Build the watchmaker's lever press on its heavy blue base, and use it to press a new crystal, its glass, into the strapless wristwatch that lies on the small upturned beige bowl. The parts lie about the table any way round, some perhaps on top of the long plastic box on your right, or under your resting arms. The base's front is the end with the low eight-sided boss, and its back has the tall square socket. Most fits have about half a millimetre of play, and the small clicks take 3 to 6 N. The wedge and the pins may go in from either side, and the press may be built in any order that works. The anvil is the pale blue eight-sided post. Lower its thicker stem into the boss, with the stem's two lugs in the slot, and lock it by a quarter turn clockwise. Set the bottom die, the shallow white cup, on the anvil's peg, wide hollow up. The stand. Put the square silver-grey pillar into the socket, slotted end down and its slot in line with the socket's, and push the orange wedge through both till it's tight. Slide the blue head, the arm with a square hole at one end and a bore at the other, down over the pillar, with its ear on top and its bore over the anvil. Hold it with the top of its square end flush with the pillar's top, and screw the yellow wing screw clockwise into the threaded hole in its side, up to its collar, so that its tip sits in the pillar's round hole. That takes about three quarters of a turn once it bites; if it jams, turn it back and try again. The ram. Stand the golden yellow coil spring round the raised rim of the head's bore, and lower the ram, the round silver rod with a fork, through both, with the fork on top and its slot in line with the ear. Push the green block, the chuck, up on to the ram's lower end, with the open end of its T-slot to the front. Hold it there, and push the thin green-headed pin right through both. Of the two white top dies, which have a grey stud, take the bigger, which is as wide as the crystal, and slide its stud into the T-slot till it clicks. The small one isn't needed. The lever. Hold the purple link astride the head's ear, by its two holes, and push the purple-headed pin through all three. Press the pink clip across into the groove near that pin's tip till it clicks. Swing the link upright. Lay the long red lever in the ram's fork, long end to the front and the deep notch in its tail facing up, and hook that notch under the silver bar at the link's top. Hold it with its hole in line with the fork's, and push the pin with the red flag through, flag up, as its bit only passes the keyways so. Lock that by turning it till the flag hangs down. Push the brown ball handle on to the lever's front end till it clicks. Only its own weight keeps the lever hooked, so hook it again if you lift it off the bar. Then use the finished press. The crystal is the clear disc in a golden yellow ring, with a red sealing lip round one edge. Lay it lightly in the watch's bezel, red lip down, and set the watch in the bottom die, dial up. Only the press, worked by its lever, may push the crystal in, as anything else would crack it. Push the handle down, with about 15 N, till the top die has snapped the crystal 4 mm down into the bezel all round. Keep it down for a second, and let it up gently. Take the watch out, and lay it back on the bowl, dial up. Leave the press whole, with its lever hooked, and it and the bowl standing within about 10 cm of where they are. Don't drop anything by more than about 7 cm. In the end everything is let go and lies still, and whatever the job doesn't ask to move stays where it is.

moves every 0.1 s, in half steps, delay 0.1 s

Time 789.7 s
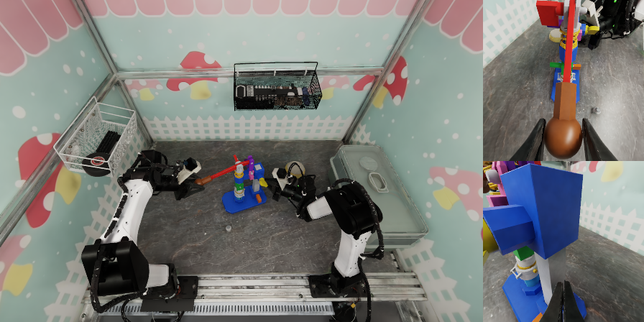C551 R523689373413508549549501587000 L465665354576557532539499408037

R496500504 L503502491505502489490
R497500503 L503502491503502494490
L503504491
L503504491
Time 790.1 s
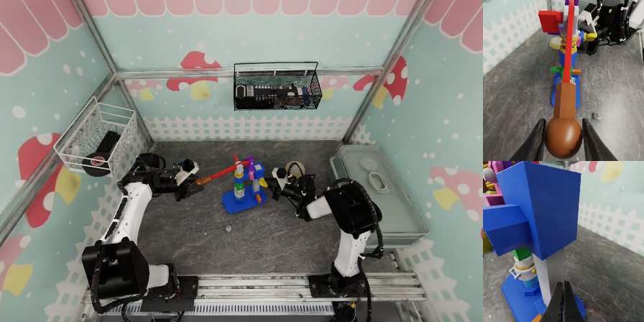C551 R523689374413508549549501587000 L465665354580550534539500408037

L503504491
L503504491
L503504491
L503504491
L503504491
L503504491
L501504493
L503506491
L503504491
L503506491
R497500500 L503506494
R494500500 L504508496
R493500499 L504506496
